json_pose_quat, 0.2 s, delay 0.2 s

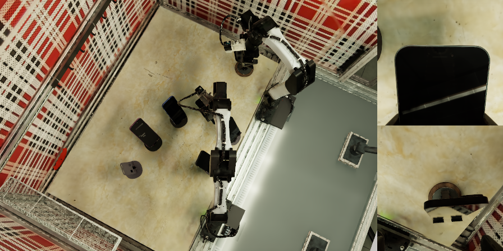R 214 -387 207, 15 9 -98, 50 -87 0, 93. L 249 -127 89, 27 -14 -95, -35 -94 3, 71. Camera 125 331 1563, 11 -22 -97, -89 -46 0
{"right": {"position": [0.214, -0.387, 0.207], "rotation": [0.024, -0.962, -0.258, -0.084], "gripper": 0.093}, "left": {"position": [0.249, -0.127, 0.089], "rotation": [0.044, 0.973, -0.175, 0.147], "gripper": 0.071}}

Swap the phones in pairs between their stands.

{"right": {"position": [0.199, -0.342, 0.219], "rotation": [0.005, -0.980, -0.174, -0.093], "gripper": 0.094}, "left": {"position": [0.266, -0.084, 0.152], "rotation": [0.105, 0.962, -0.123, 0.221], "gripper": 0.030}}
